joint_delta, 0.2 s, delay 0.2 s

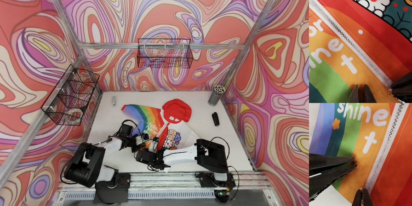R joints 80 114 66 -13 29 91, 162 115 32, 56 32 -76, -19 -85 -49, 2. L joints -19 80 24 -10 37 52, 209 131 31, 15 -68 -72, -98 -21 0, 7. Camera -126 66 878, 64 -1 -77, -1 -100 0

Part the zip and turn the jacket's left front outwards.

R501501501499507505498 L500500500499500500497
